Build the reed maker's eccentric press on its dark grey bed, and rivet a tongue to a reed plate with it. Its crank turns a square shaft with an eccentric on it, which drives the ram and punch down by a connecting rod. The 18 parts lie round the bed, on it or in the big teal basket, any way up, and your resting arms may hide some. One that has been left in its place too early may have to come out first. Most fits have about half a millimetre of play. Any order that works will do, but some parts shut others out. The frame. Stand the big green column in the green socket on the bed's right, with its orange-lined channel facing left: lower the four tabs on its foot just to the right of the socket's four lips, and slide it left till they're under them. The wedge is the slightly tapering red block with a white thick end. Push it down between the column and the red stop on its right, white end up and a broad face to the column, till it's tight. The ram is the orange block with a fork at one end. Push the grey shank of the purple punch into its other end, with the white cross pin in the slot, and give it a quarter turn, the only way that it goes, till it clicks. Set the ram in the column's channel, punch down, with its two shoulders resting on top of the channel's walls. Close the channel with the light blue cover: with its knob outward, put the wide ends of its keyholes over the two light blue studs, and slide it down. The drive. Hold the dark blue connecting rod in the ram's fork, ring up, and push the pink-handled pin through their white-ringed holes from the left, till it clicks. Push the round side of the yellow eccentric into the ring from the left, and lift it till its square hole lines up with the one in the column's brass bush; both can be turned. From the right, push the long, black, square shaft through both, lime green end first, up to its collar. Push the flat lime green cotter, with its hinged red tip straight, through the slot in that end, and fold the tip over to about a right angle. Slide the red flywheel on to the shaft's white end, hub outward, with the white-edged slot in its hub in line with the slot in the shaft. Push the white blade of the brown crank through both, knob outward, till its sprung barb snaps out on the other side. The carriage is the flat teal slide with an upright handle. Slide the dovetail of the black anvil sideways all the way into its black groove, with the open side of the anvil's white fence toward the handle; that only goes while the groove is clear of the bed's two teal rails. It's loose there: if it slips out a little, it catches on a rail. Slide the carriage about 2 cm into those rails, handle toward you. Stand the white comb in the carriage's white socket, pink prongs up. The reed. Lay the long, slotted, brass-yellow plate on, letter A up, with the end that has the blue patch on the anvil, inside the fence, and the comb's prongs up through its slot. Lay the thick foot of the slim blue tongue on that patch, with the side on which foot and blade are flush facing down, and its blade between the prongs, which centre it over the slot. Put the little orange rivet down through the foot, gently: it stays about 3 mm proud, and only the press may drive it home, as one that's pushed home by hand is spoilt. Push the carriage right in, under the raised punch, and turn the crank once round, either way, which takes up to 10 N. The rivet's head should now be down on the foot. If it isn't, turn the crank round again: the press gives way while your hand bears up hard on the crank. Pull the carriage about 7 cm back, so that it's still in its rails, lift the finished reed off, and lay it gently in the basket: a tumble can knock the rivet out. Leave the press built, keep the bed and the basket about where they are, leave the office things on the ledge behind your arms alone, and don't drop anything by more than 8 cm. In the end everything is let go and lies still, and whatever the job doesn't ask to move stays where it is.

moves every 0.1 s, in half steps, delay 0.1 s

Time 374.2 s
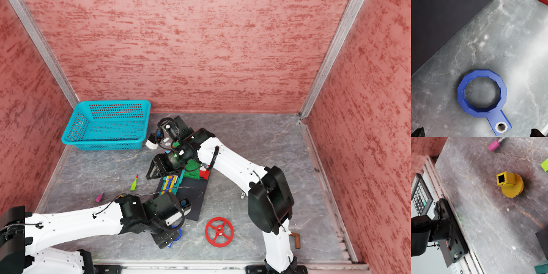C551 R456669346426564479544570556027 L471703316524596517557500418074

R501504502 L500512493497504509500
L497512492497504509500
L498512494497504509500
L498510494498504508500
L498506497499504506500
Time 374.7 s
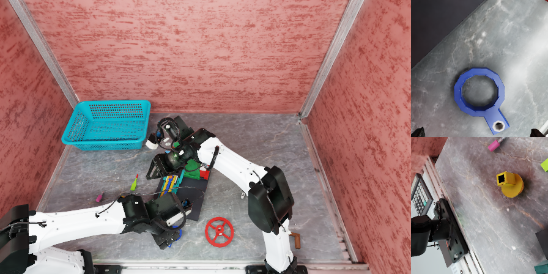C551 R456669346426564479544570556027 L472704315521597515557500418074

hold
hold
hold
hold
L506522506501500497500
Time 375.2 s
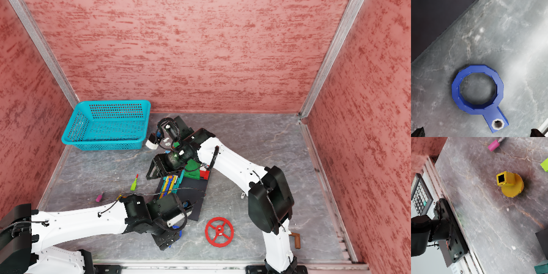C551 R456670346426564479544570556027 L471704314520597514556501417074

L511538509
L512544511
L507546507
L506540506
L507536507
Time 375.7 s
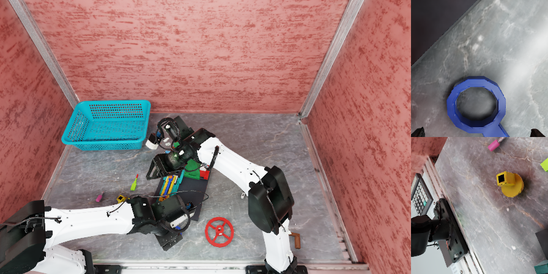C551 R456670346426564479544570556027 L474710316520597515556501417074

L503534505
L501532504
L498530504
L498530504
L497528502
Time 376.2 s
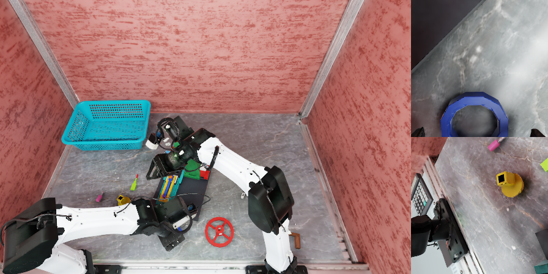C551 R456670346426564479544570556027 L475714316521597515555501417074

L495524503
L495522503
L494518502500498500485
L491516501498498501485
L488514501498498501491
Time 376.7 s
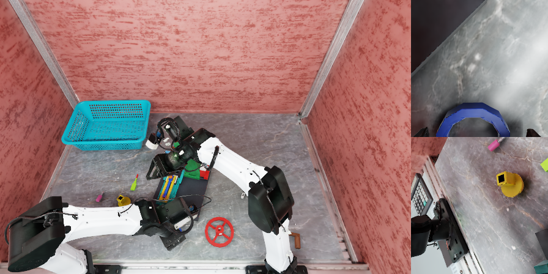C551 R456670346426564479544570556027 L476716317522596515555501417060

L488514501
L488514501
L490514499
L490512499498498501460
L494506499500498500460
